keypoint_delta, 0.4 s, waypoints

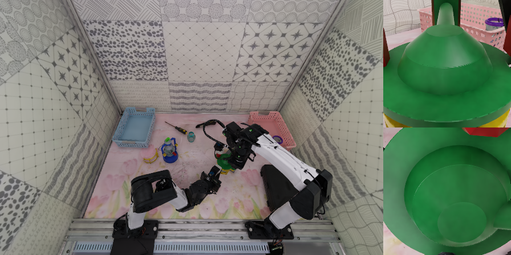R 212 701 348, 1 100 2, 55 -2 84, 22. L 147 765 347, 66 10 75, 75 1 -66, 4. Camera 886, 1 77 63, 100 -1 0

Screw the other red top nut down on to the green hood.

R501507502487500519512501471 L500500500497499503504500497
